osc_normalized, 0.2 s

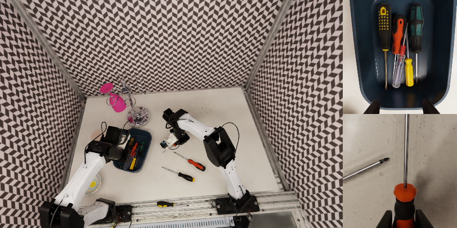R 341 -60 43, -4 -4 -100, 87 49 -6, 24. L 246 229 136, 26 -9 -96, -34 -94 0, 48. Camera -93 -8 993, 55 -1 -84, -7 -100 -3

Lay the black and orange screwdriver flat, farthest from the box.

[-0.026, -0.063, 0.005, 0.002, 0.000, -0.234, 1.00, 0.003, -0.002, -0.007, 0.000, 0.000, 0.000, -0.10]
